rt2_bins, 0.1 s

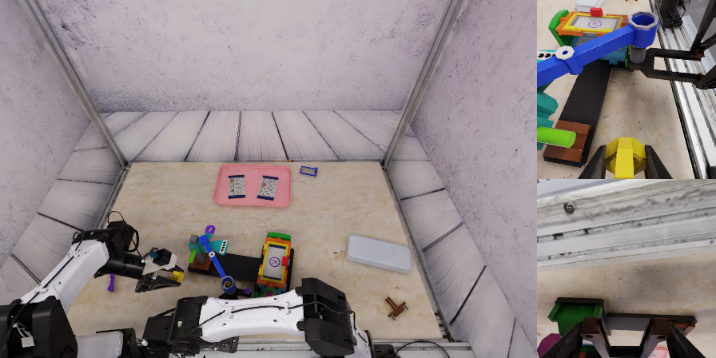R 49 58 111, 25 -8 -97, 18 98 -4, 68. L 174 184 144, -2 -82 -58, -100 3 -1, 30. Camera -133 -67 892, 66 0 -75, 0 -100 0

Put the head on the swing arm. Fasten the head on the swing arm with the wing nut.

0 128 128 128 128 128 128 178 128 128 128 128 128 128 255
